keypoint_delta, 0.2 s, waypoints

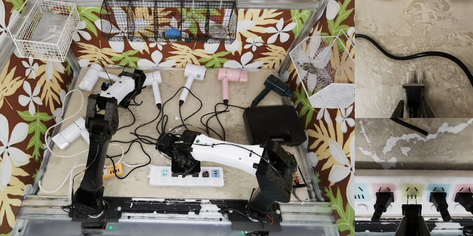R 27 813 248, 1 100 -2, 100 -1 -2, 14. L -308 879 616, -63 76 12, 20 1 98, 24. Camera 898, 0 86 52, 100 1 0

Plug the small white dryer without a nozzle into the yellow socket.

R500506499514499501487500502 L500500500499500496501500504
